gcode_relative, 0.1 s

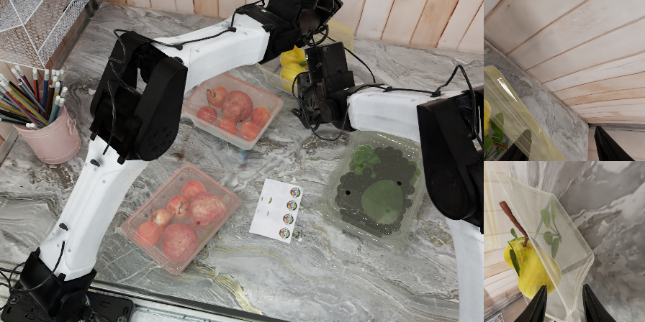R 513 -18 41, 69 24 -68, -64 -23 -73, 38. L 606 -15 187, 87 -29 -41, 21 -52 83, 62. Camera -111 6 720, 53 10 -84, 19 -98 1

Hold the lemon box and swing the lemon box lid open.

T2 G91 G1 X2.8 Y-1.5 Z1.2 A0.1 B-1.5 C-1.3 S56.9
